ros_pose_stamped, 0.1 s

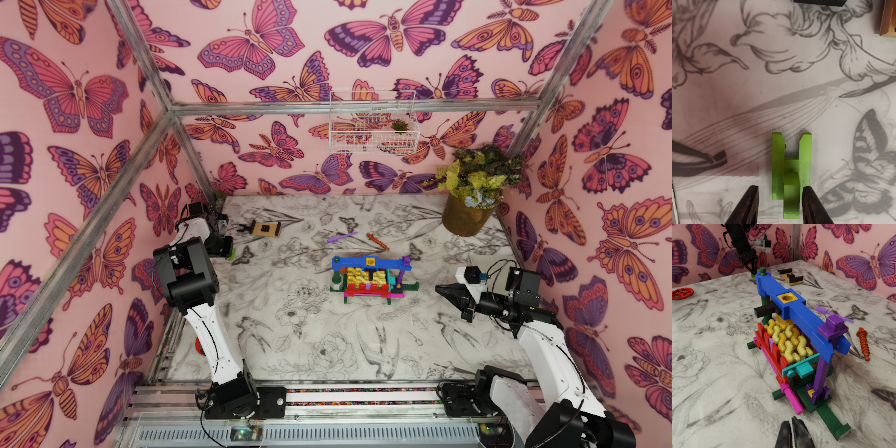R 225 -205 180, 47 84 -28, 87 -49 0, 0. L 451 461 27, 26 -1 -97, -4 -100 0, 31. Camera -120 61 885, 63 1 -78, -1 -100 -2
right_pose: {position: {x: 0.2252, y: -0.2049, z: 0.1798}, orientation: {x: -0.691, y: -0.404, z: -0.518, w: 0.302}}
right_gripper: {position: 0.0000}
left_pose: {position: {x: 0.4508, y: 0.4606, z: 0.0271}, orientation: {x: 0.991, y: -0.019, z: 0.132, w: 0.001}}
left_gripper: {position: 0.0306}

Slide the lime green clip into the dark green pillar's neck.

right_pose: {position: {x: 0.2250, y: -0.2048, z: 0.1796}, orientation: {x: -0.691, y: -0.404, z: -0.517, w: 0.302}}
left_pose: {position: {x: 0.4476, y: 0.4567, z: 0.0202}, orientation: {x: 0.992, y: -0.022, z: 0.127, w: 0.004}}
left_gripper: {position: 0.0297}
